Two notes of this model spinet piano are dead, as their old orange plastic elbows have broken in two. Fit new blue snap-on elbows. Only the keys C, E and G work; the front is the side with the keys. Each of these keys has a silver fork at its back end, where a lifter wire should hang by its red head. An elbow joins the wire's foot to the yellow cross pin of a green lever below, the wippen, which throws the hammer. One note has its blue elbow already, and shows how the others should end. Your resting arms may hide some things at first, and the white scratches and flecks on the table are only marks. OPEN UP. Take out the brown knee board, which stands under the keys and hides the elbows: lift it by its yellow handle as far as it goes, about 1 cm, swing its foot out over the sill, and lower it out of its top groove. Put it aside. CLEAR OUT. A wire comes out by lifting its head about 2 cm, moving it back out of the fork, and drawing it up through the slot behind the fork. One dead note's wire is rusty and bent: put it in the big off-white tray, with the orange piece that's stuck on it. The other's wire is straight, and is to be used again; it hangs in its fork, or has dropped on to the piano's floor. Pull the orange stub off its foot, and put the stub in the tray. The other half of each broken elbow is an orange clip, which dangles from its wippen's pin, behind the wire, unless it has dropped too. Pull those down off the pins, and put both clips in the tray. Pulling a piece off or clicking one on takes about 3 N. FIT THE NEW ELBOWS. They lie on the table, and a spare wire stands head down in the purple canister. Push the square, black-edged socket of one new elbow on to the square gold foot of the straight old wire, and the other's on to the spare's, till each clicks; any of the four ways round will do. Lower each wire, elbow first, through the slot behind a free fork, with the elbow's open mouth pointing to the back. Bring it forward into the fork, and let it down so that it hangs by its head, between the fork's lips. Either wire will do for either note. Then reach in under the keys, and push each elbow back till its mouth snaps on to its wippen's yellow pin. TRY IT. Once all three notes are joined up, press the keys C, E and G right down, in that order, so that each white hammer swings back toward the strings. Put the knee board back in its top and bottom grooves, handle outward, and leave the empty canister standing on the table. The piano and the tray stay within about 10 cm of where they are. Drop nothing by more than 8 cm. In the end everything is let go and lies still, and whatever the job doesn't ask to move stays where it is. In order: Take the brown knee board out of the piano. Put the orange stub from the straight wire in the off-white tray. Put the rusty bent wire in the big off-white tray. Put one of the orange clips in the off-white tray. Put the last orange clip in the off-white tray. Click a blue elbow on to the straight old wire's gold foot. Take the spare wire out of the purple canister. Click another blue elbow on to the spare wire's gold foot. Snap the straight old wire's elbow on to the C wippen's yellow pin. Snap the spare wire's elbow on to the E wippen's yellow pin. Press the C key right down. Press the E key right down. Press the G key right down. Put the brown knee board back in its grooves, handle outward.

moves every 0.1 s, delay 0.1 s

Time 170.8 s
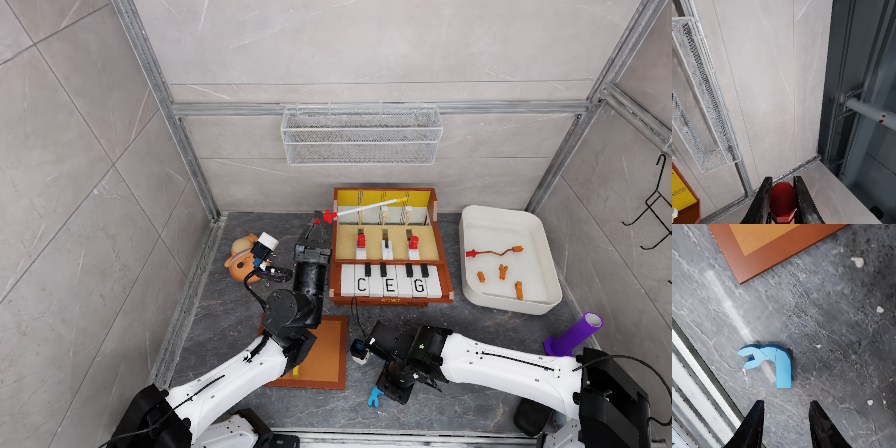C548 R526705307483598506547503588034 L490613359511450586507414450017

R509512494499500495500
R509509495499500495500
R509509495499501495500
R509509495499501495500
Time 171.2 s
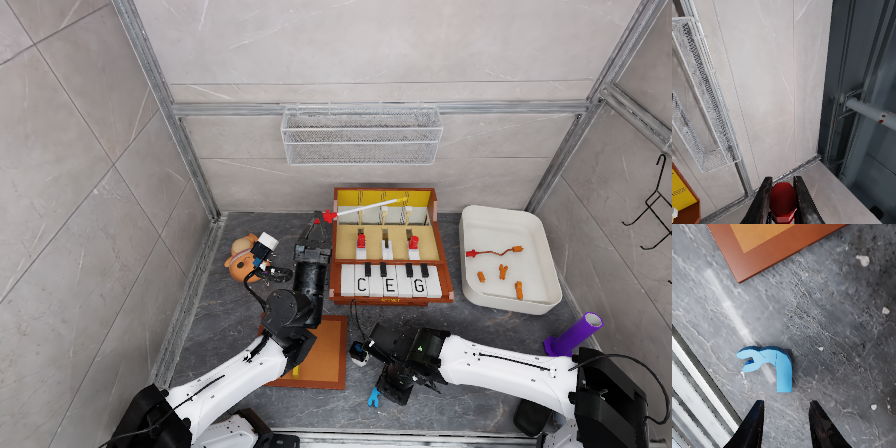C548 R526706307483598506547503588034 L490613359511450586507414450017

R510509495498501495500
R509508495498501495500
R507505497499501496500
R505503498
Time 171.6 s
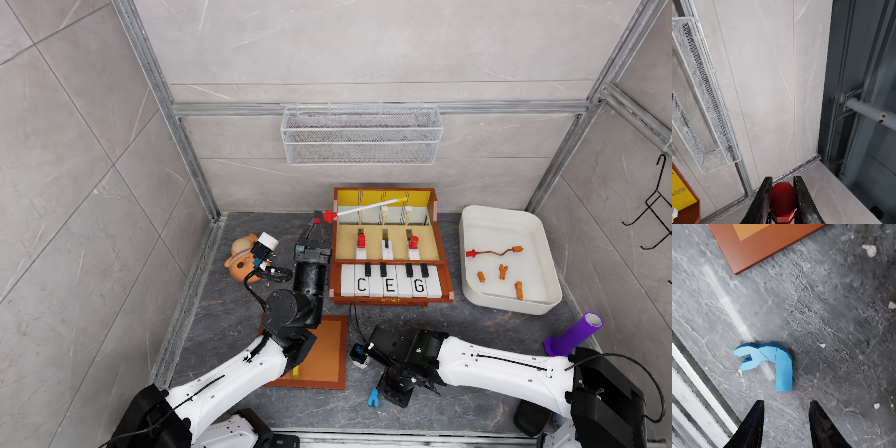C548 R527708306486599506547502588034 L490613359511450586507414450017

R504501498
R503501498
hold
hold
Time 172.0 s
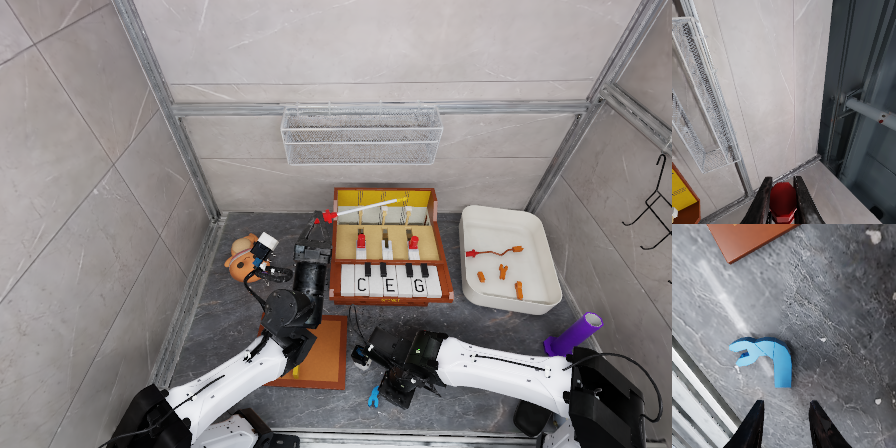C548 R528708306488599505547501588034 L490613359511450586507414450017

hold
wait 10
R497507500500499501500
R496513500500498501500
R495514499
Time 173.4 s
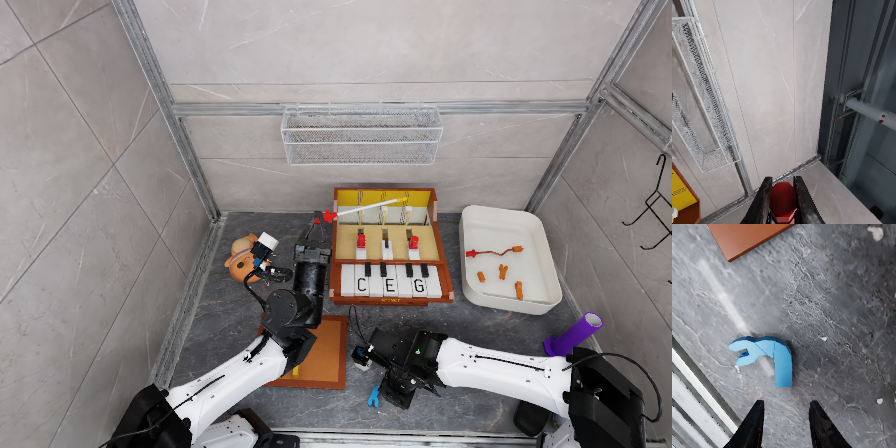C548 R529709305488599505547501588034 L490613359511450586507414450017

R494515500
R494515501
R495515502
R496512502
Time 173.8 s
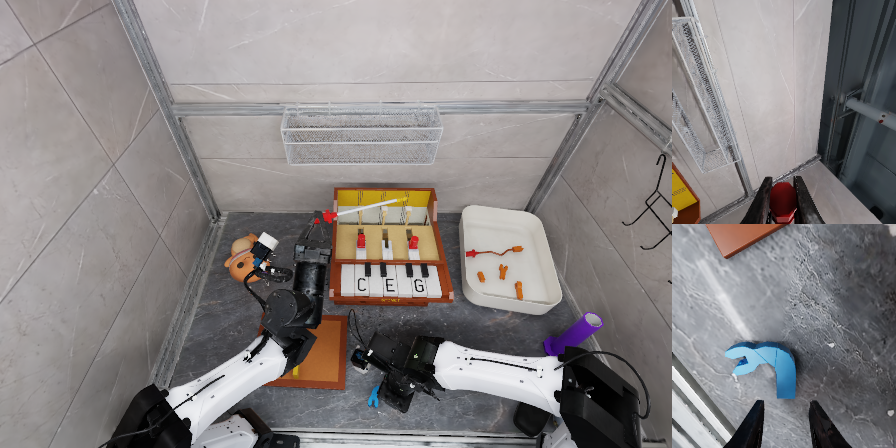C548 R528712305488599505547501588034 L490613359511450586507414450017

R495511502
R495511502
R496513501
R497514501
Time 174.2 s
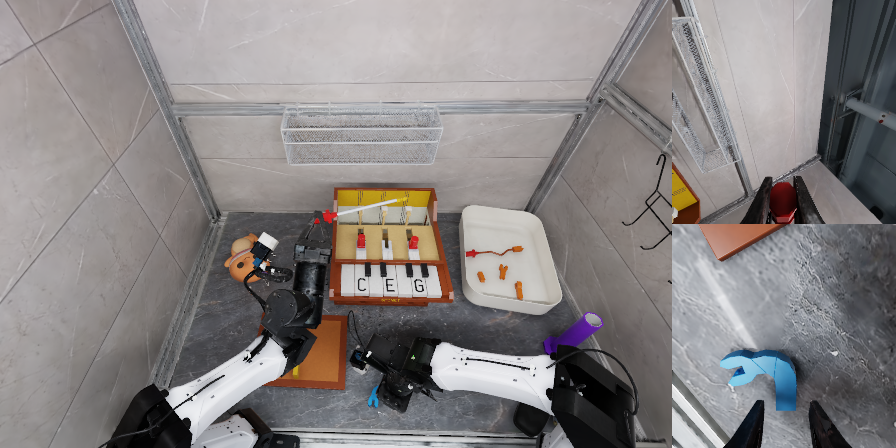C548 R527715306488599506547501588034 L490613359511450586507414450017

R497511501
R497508501
R497506501
R498505500
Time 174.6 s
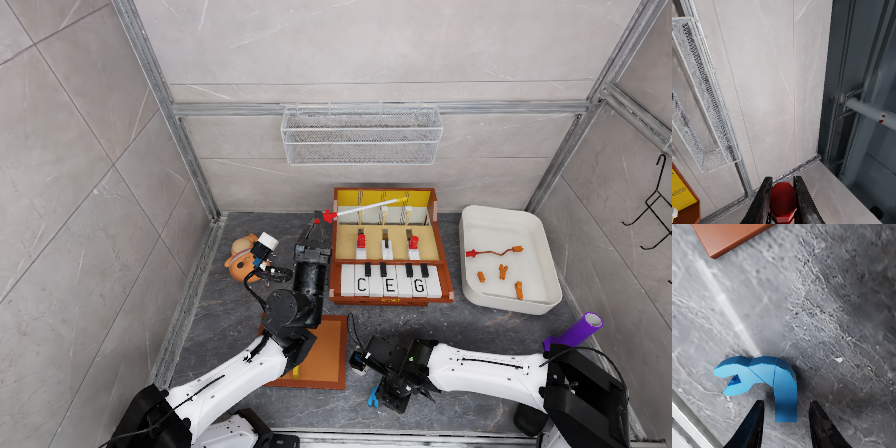C548 R527717306488599506547501588034 L490613359511450586507414450017

R499505500
R499505500
R499505500
R499503500
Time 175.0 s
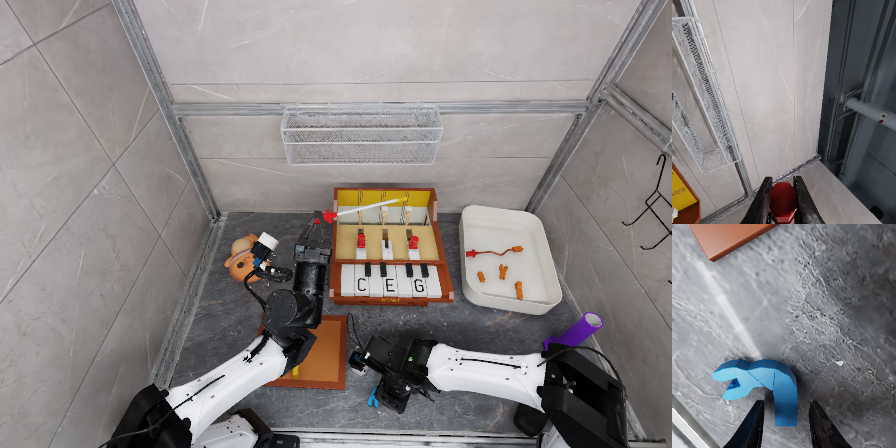C548 R527717306488599506547501588034 L490613359511450586507414450017

hold
hold
hold
R500500500499499500466 L504498499498503507490
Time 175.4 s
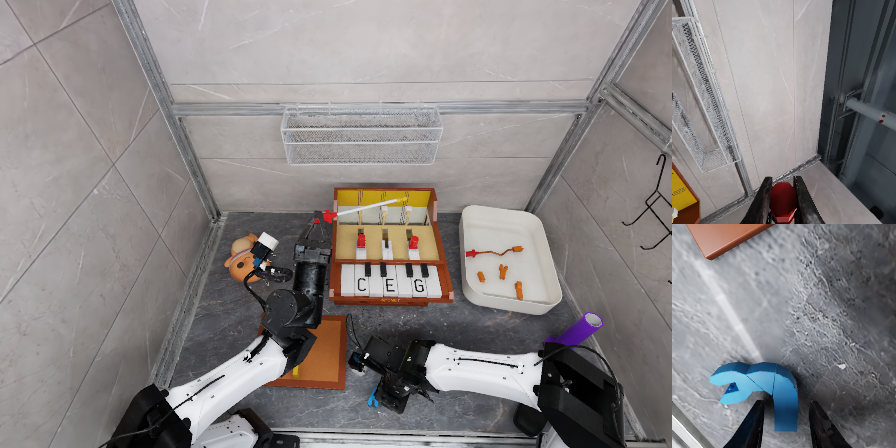C548 R527718306488599505546501589034 L490613359511450586507414450017

R500500500499499500466 L509496497496506513490
R500500500499499500486 L513494495494509519490
R500500499500500500486 L516494494493510521490
R500485500499501501486 L517500496492510521490
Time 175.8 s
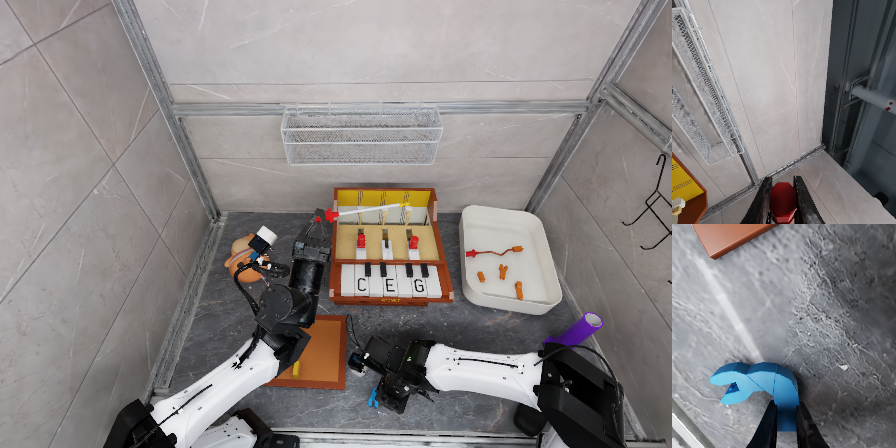C548 R526718306488599505545501589015 L492610358520453586513414450017

R501470500499502502490 L519509500491509521490
R501455502499502503490 L518513501491508520490
R499456503500502505490 L514512501493506516490
R501451506499506510490 L512508498494506516490
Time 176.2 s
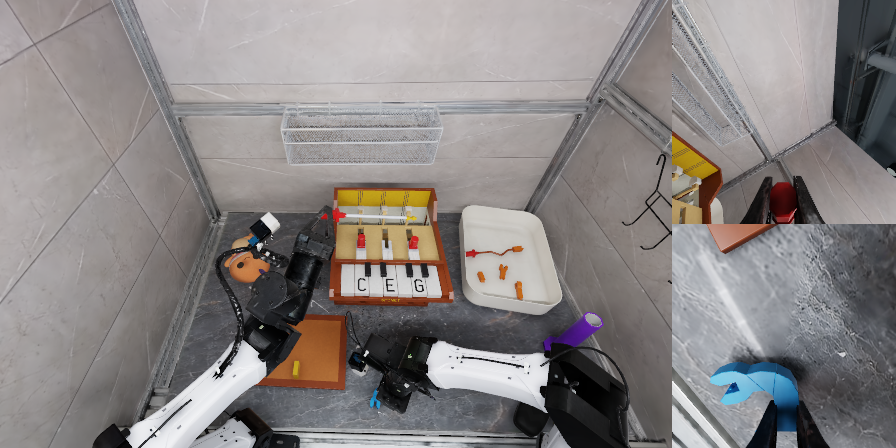C548 R527713305488599503545503589015 L496609357535463586524414454017

R506451506496509514490 L512503496494507517490
R507458505495509513490 L509500495495506515490
R505455506494511516490 L510499494496507517490
R504455505493512518490 L512503493496507520490
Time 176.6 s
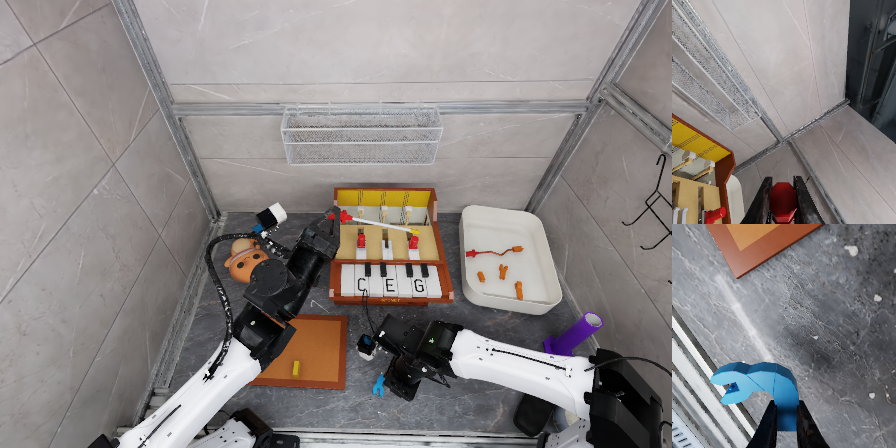C548 R529702308478598501551510585015 L499609356545473585532416456017

R505451506492514521490 L515505493498507523490
R505448507492515523490 L517506491500507525490
R505448505491515524490 L517510492503505526490
R505450503490514524490 L518512492505504526490
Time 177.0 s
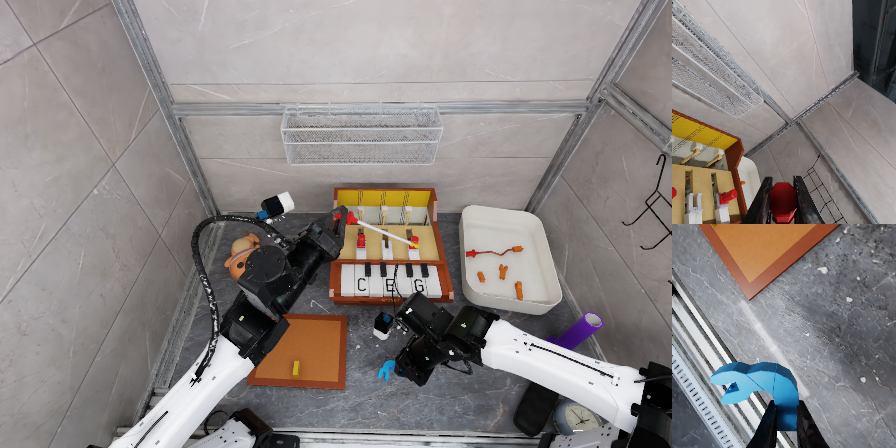C548 R532690311461592499559526576015 L503607354555482581545424453017

R506451502490514524490 L517512491509502524490
R506451502490514524490 L517509490512502523490
R506451502490513524490 L514506490516500521490
R506452502490513524490 L512505491518499519490
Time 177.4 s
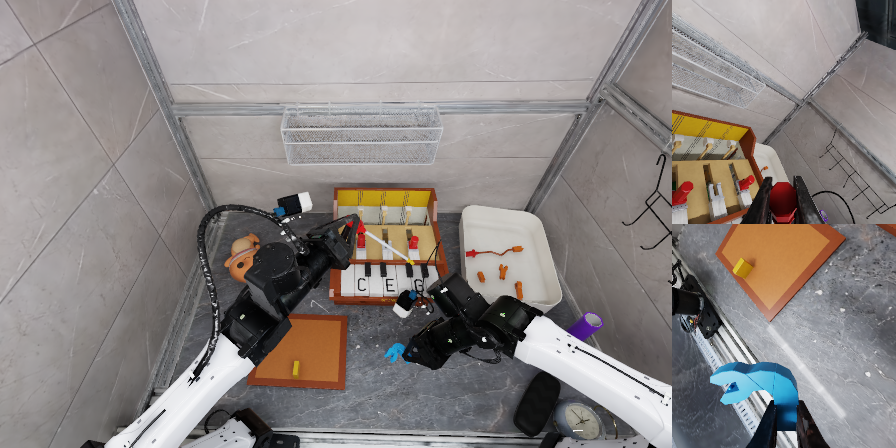C548 R535677314442581500563545563015 L508610351562489578558440445017

R505452502490513524490 L511506491520498517490
R505450503490513524490 L509507492522496515490
R504449505491513525490 L507506492524496513490
R504449508491513525490 L505500491526495511490
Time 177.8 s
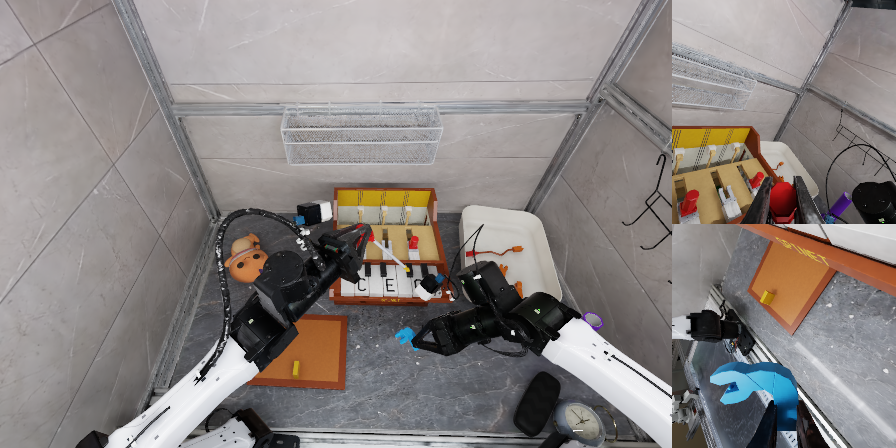C548 R539666316427568503561564547015 L513614348567488573565462434017

R504450511492513525490 L503496490527495509490
R505452513492513525490 L503493489528495508490
R506455517492514524490 L502494489528495507490
R506458519491514524490 L502494488528495506490
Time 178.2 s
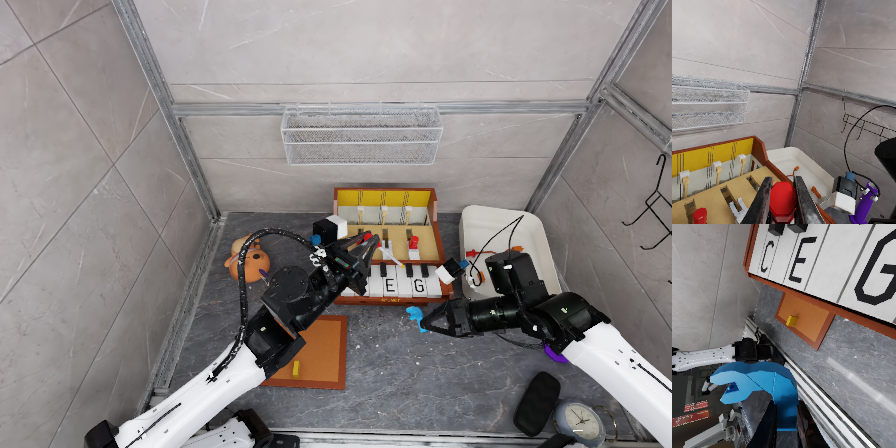C548 R542655321415552510553580530015 L517616345569480570568486428017

R506462524490514523490 L503495488526495506490
R506465527490513523490 L504496488525496505490
R507468533490513522490 L506498488524496505490
R507472537489513521490 L507502487523497506490
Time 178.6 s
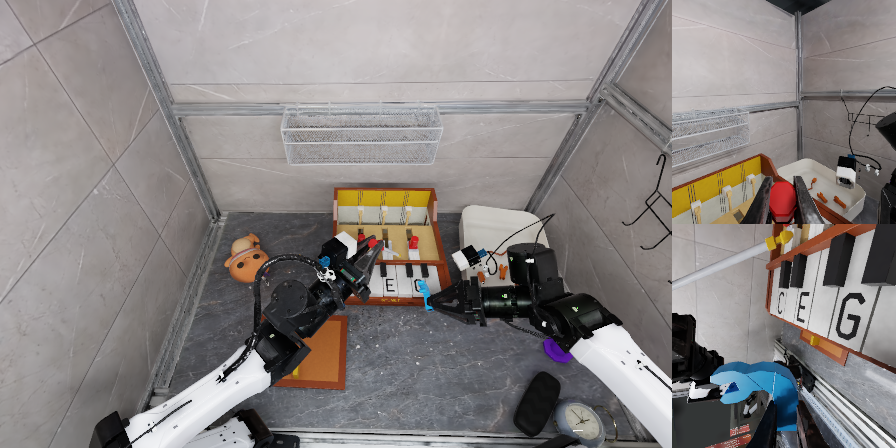C548 R545648330409537520539591511015 L518616342569469565570508429017

R506479542489513520490 L509503485522498506490
R506483545489513518490 L508502485522498505490
R504484535492509515490 L506500487517498503490
R505484536493509514490 L506502487516498503490
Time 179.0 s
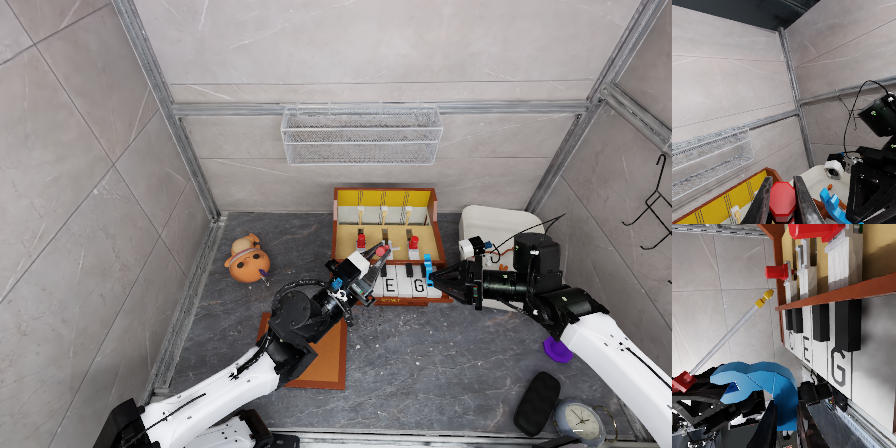C548 R547647343408526529525596490015 L522617339571461558570527433017

R506483537493510514490 L507503485517499503490
R506484534495509512490 L507505487514499503490
R507484537495510512490 L510508485515499504490
R507482541495511513490 L511507482516500504490
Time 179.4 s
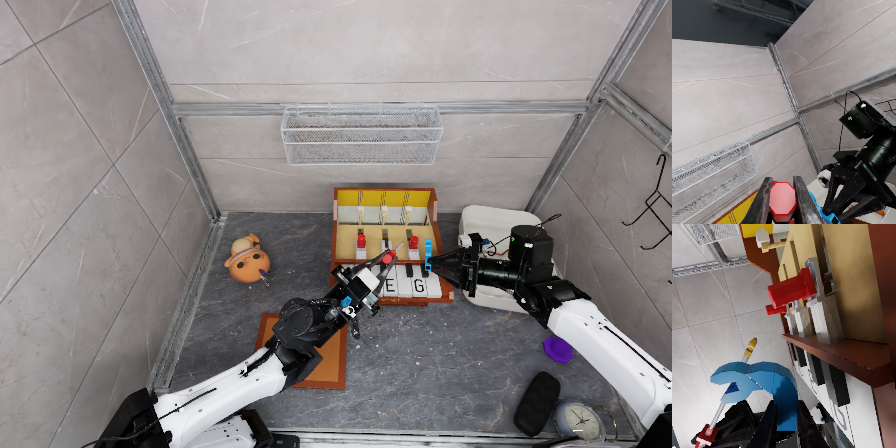C548 R549649353409521534513596475015 L524617336573456552568540438017

R507479537497510512490 L510507483514500503490
R508477538498511511490 L513510478515500503490
R508474537499511511490 L517511473517500503490
R506472527502508508490 L520513469517501503490
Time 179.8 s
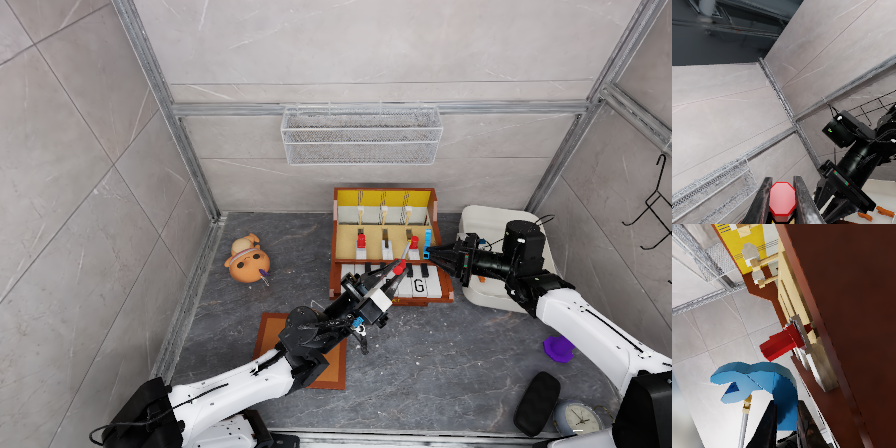C548 R550652364410518540502592462015 L529619330576452544565551444017

R505473517504506506490 L518512472516500502490
R503474507506504504490 L513508476514500501490
R503474505507503503490 L508506482511499500490
R501473500508503502490 L502504489507498499490
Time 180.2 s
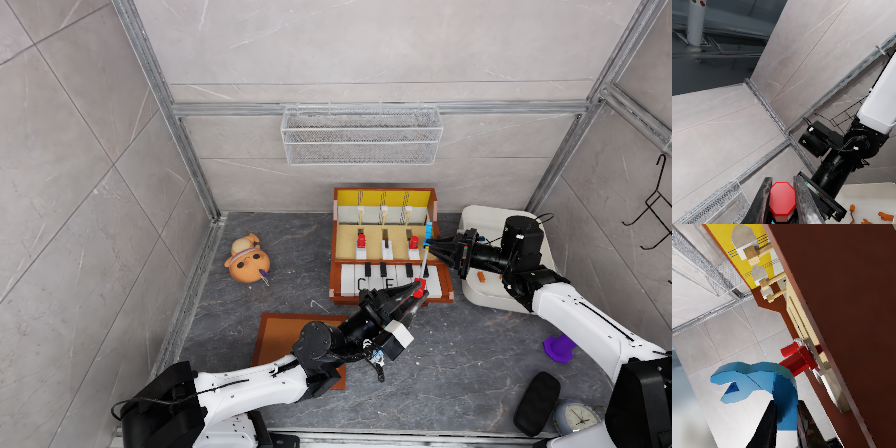C548 R551651368411516543496591458015 L536622321579449533561562451017

R499473496508503502490 L499504495503498499490
R499471493508502501490 L498505498
R501472493509502501490 L499506499
R499473491508502501490 L499508500
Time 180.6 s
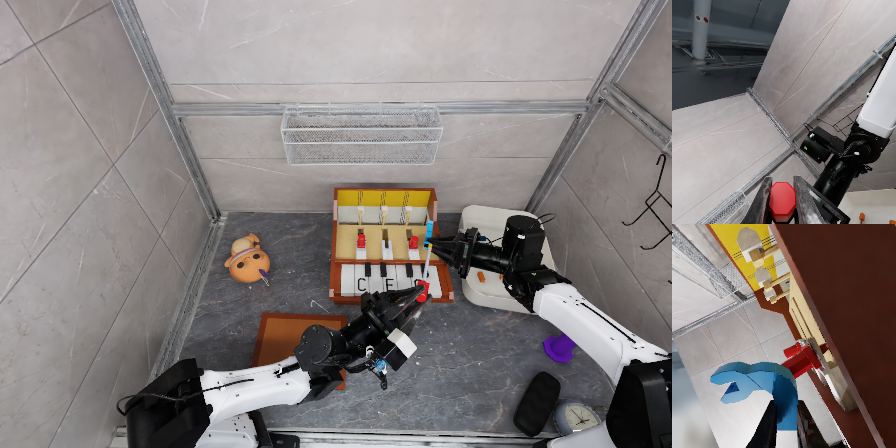C548 R551650368412516545495591458015 L537621319578446531562564455017

R498476490507502501490 L500508500
R497478489506502501490 L500507500
R498480489506502501490 L500504501
R499483490505502501490 L499502502
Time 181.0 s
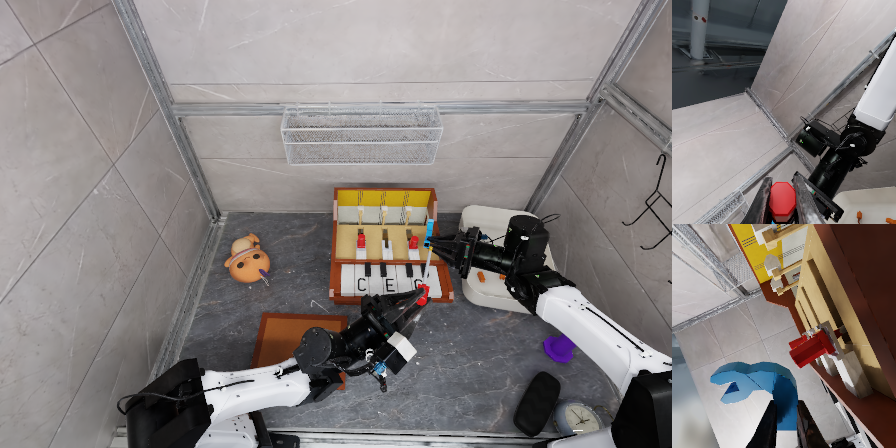C548 R550647365412514545495592461015 L537623319579447530561565454017

R500485493504502501490 L499501502
R501486495504502501490 L499501502
R501486496504502501490
R501485496505501501490
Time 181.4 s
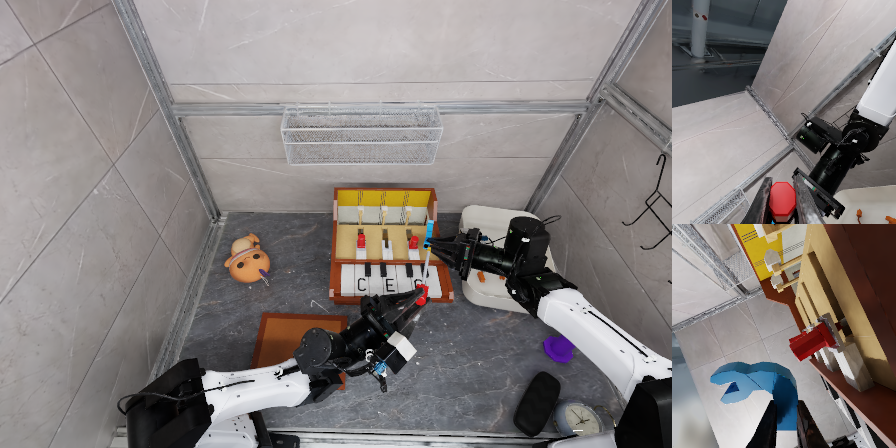C548 R550646364412514545495592461015 L537623319579447531562564454017

R500485496505501501490
R500486496504501501490
R500490498503501501490
R500495500
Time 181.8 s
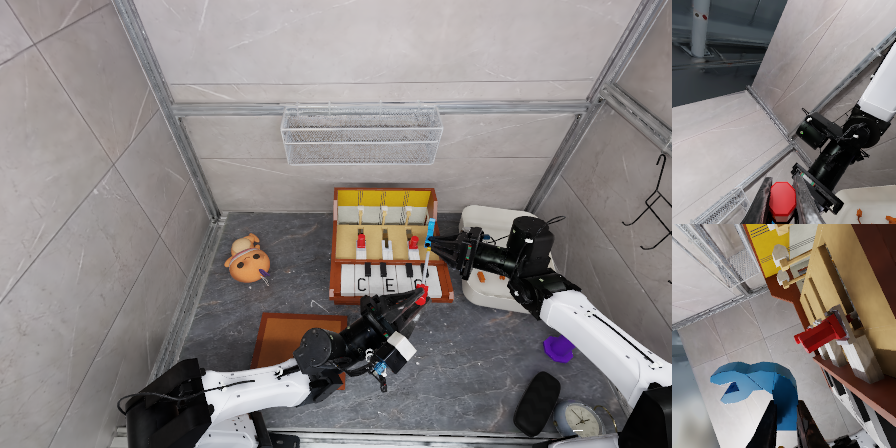C548 R550643363412513546494593463015 L536623319579447531562564454017

R500498502
R500500501
hold
hold
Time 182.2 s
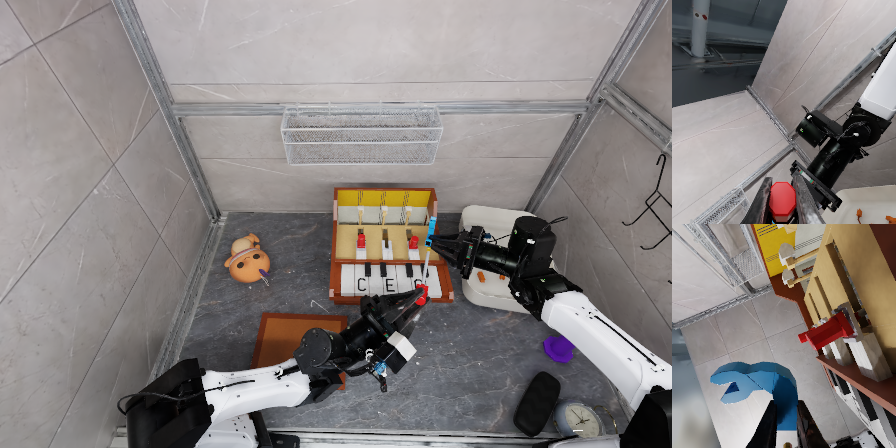C548 R550642363412512547493593464015 L536623319579447531562564454017

hold
R500500498
R499499495500499501490
R499499493
R499497491500499502490
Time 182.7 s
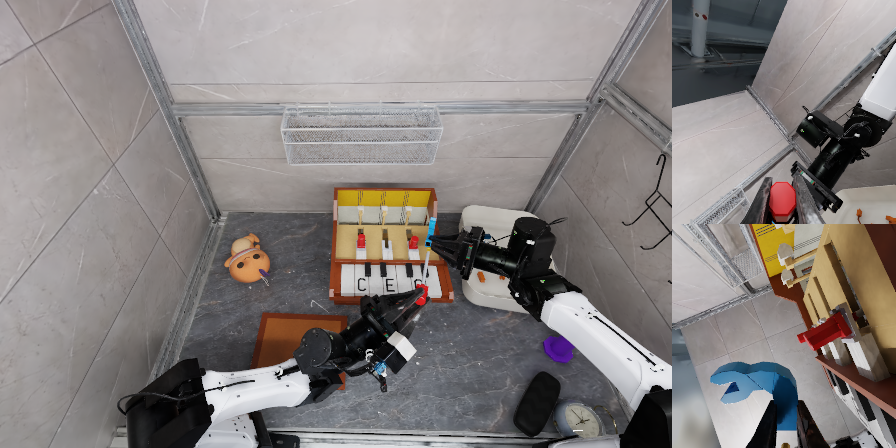C548 R550643363412512547493593464015 L536623319579447531562564454017

R499494490500499503490
R499493491500499503490
R499494494
R499495496
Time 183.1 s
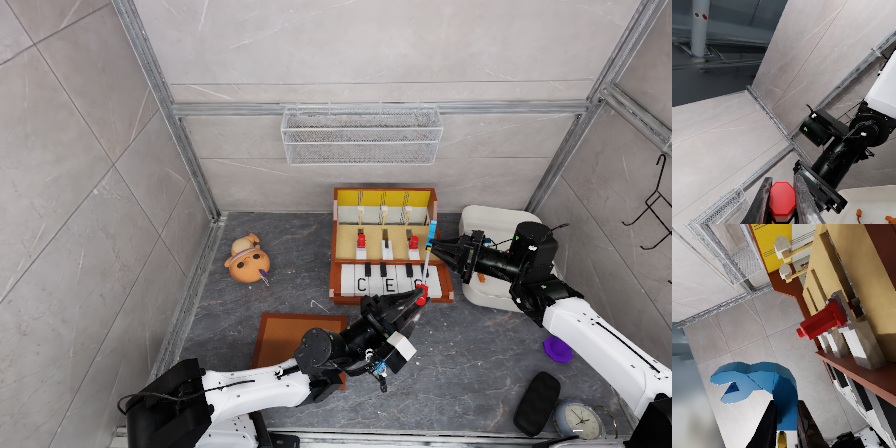C548 R550643361412510547491593463015 L536623319579447531562564454017

R500497498
R500498498
R500498498
R500498498
R500498498
R500498498
R500499498
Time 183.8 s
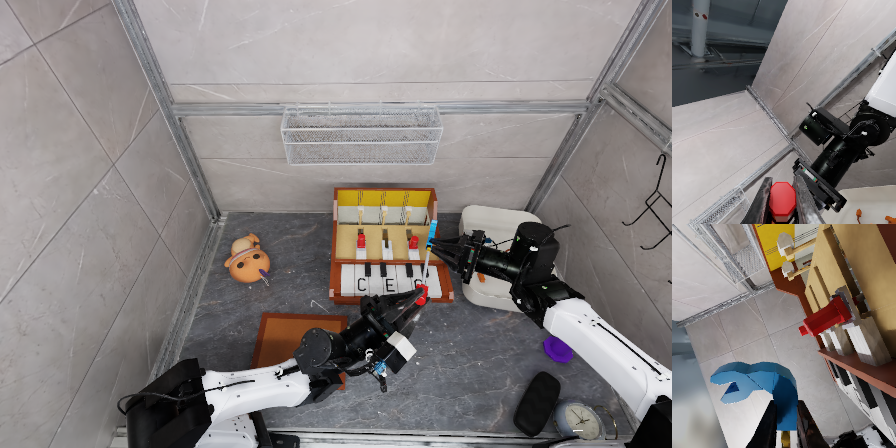C548 R550642360412509547491593463015 L536623319579447531562564454017

hold
hold
hold
hold
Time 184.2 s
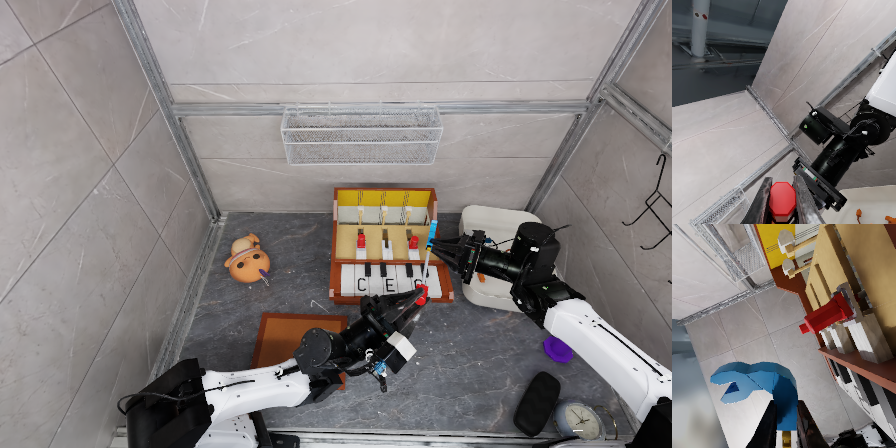C548 R550641360412509546491593464015 L536623319579447531562564454017

hold
R500500500
R500499499
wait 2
R500500499
R499500498
R499500498
R499500498
R499501498
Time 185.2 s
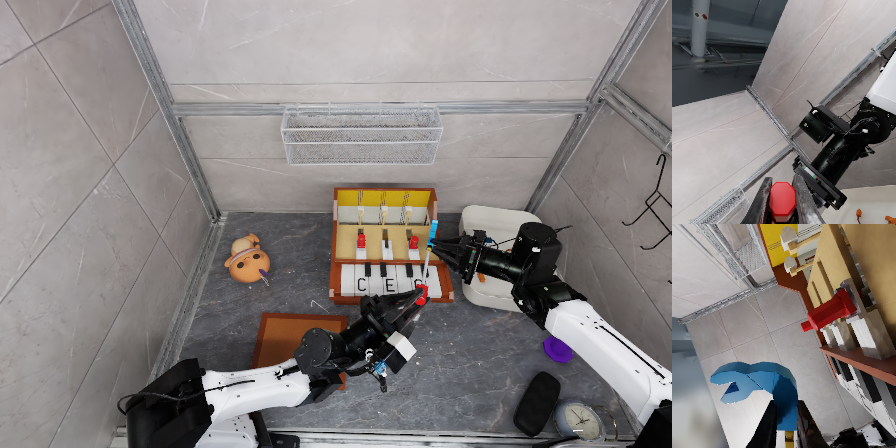C548 R550641359412509546491593464015 L536623319579447531562564454017

R498501498
R498501497
R498501497
R498500496
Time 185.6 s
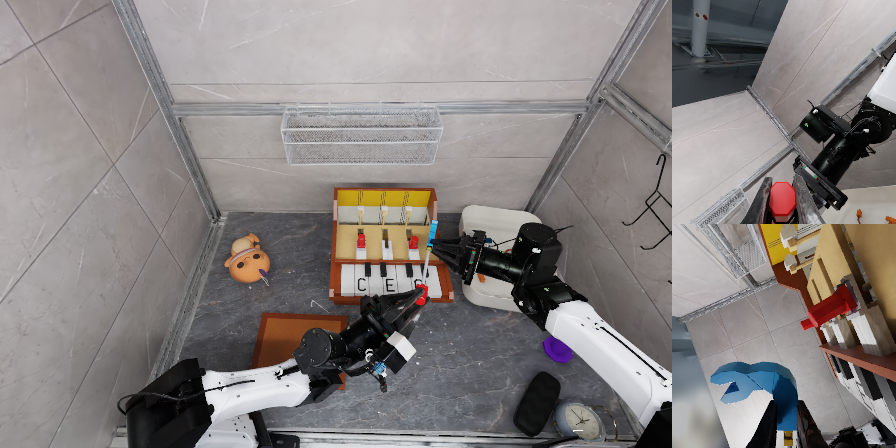C548 R549641359411509546491593464015 L536623319579447531562564454017

R498500495
R497499495
R498500497
hold
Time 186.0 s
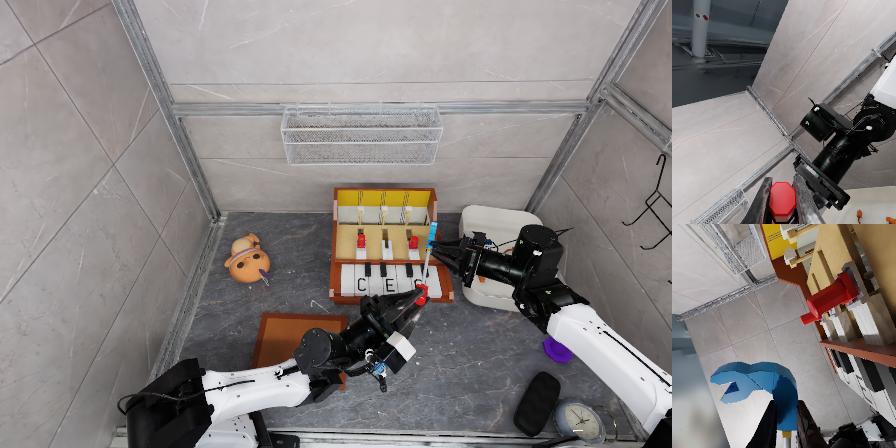C548 R549640357411508545491593464015 L536623319578447531562564454017

R499502500
R499502500
R499502499
hold
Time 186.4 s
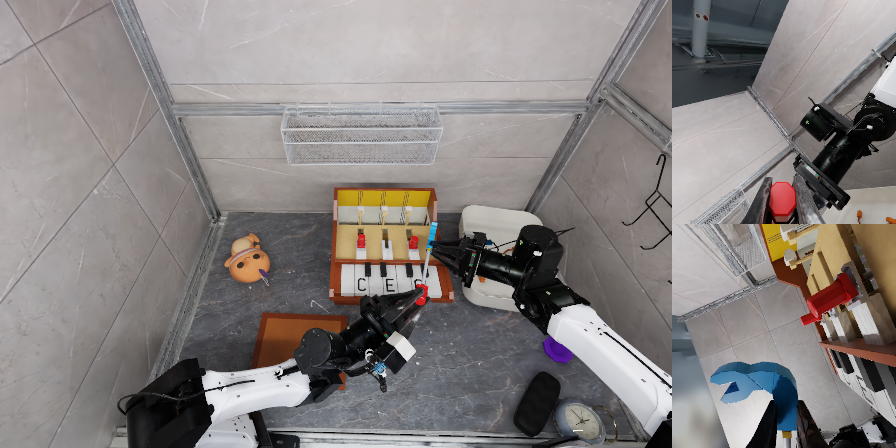C548 R549640357412509546491593464015 L536623319578446531562564454017

hold
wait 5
R496496493501497500490 L502505504499499502490
R493492486503495500490 L503510508497497504490
R489486478505491501490 L506521514494495507490
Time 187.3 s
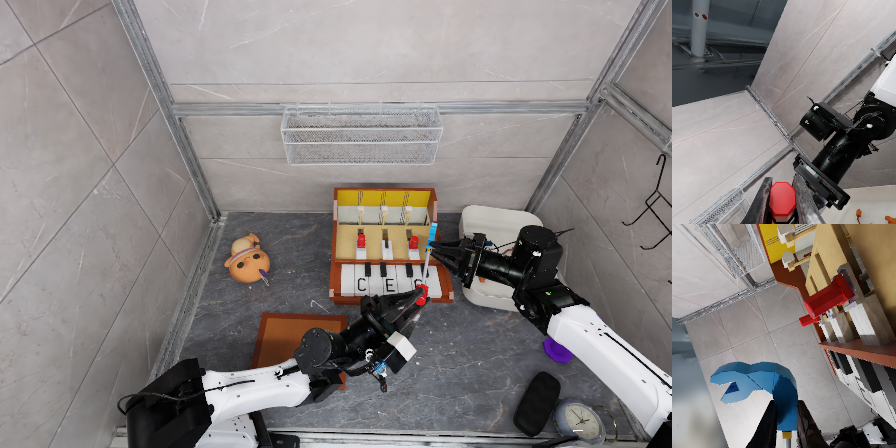C548 R549640357412510547491593463015 L537623319579447531561564454017

R485481472507487502490 L508531521491493510490
R483478469509482503490 L509539526489491513490
R481475464511478504490 L509546532487489515490
R481474464511479503490 L509546532487489515490
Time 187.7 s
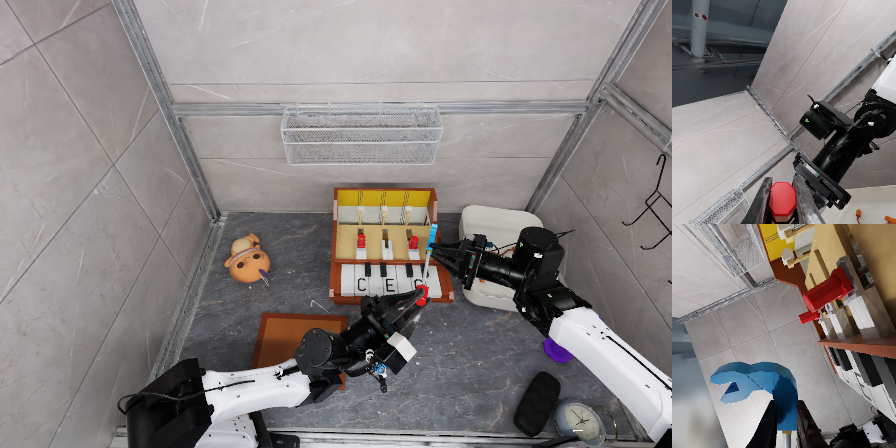C548 R548640355412510546491593463015 L537623319579447532561564454017

R483475467512483503490 L509545530487490514490
R483474468511484503490 L509544530487490514490
R483474468510485503490 L509544530487490514490
R483473468509484503490 L508543530488490514490
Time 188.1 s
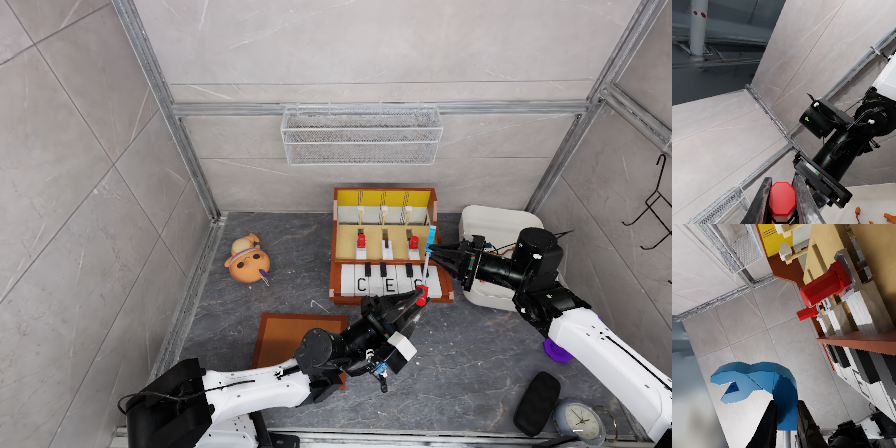C548 R548640355411510545491593463015 L537624319579448532561564454017

R483473468508483504490 L508543530487490514490
R487478475507486503490 L507533523490492511490
R489482481506489502490 L506525518493494508490
R491484484506490502490 L506521515494495507490
R493486488505492502490 L504516511495496505490
R494488491504494502490 L503512508496497504490
R496490493503495501490 L503509506497498503490
R497492495503496501490 L502507505498499502490
R498493496502497501490 L502505503
R499494498502498501490 L502503501499500501490
R500495500501499501490 L501500500500500500490
R501497501501500500490 L500498498501501499490
R501497502 L500497498
R501497502 L500497498
R501497502 L500497499
R501497502 L499497499
R501497502 L499497499
R501497502 L499497499
R501497502 L499497499
R501497502 L499497500
R500497501 L499497500
R500497501 L499497499
R500497501 L500497499
R500497501 L500497499
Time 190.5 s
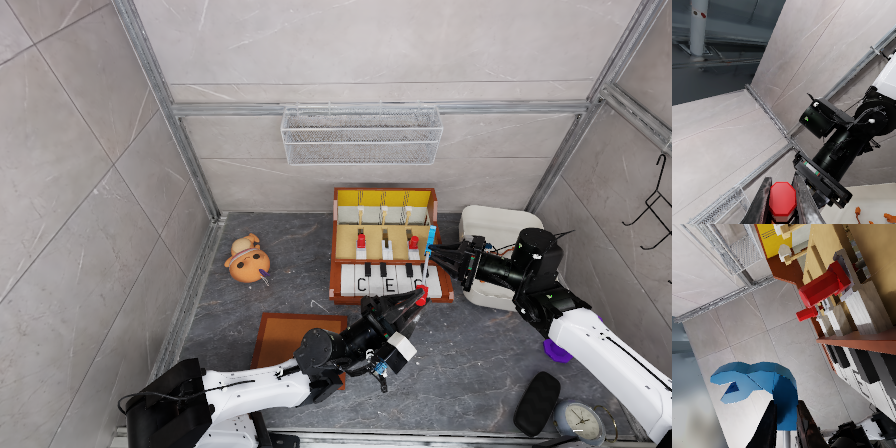C548 R548640355412510546491592463015 L537624319579447532561564454017

R499498501 L500498500
hold
hold
hold
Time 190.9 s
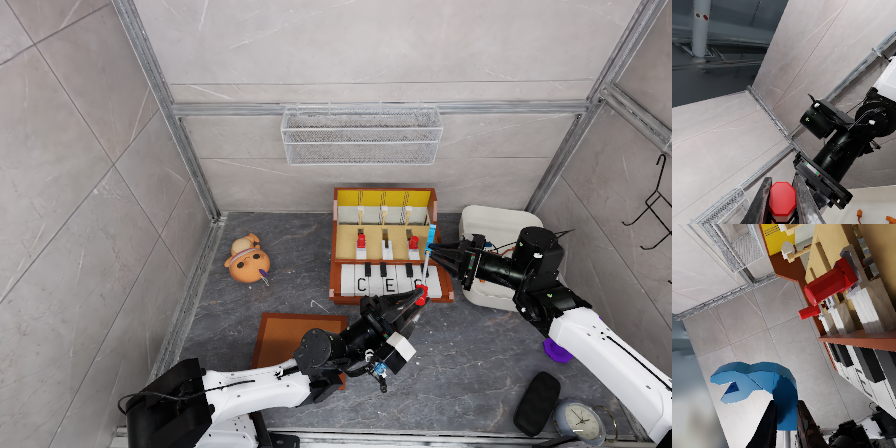C548 R547639355411509545491593464015 L536623319578447532562564454017

hold
R500501501499501500518
R500501501499501500517
R501500501500501500515
hold
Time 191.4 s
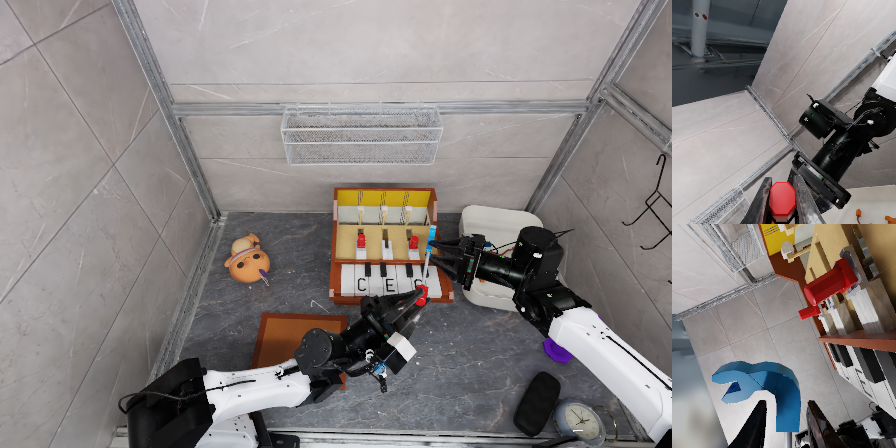C548 R547639355411509545491593464030 L537624319579447531562564454017

hold
hold
R514499494
R527498486
R537496479
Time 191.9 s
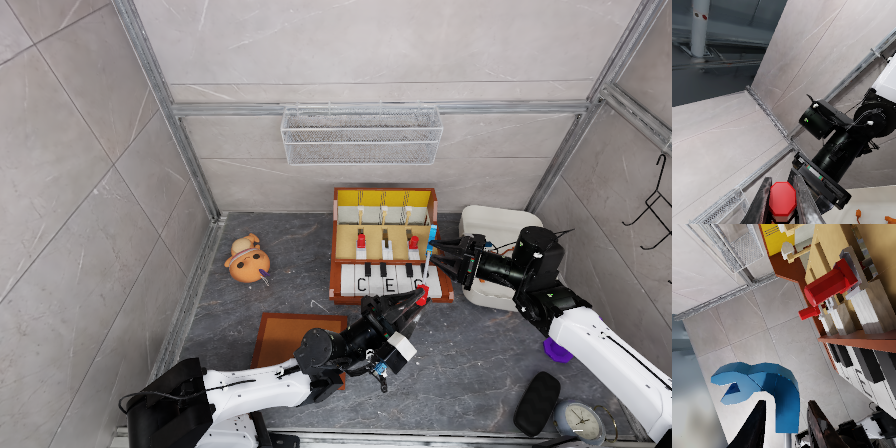C548 R549639355412509546491593464031 L537623319579447531561564454017

R528499477
R509511472502498494500 L497494507493497502490
R496525470505499487500 L494488514485495504490
R491534466508500482500 L491483521479493505490
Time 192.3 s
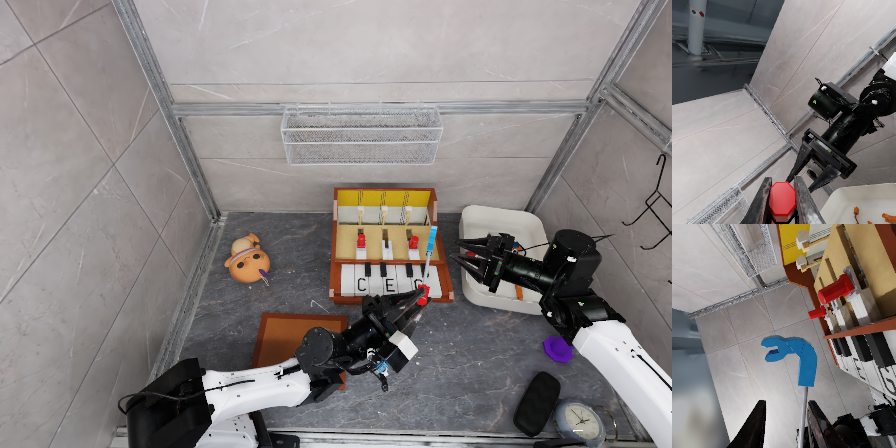C548 R558636350413508549492595469031 L537623320580449533561564452017

R493534467511503479500 L489482526476492506490
R495534470512505478500 L494492532472492509490
R497536473513506477500 L499502536470493511490
R498539477513507476500 L499507540469493512490
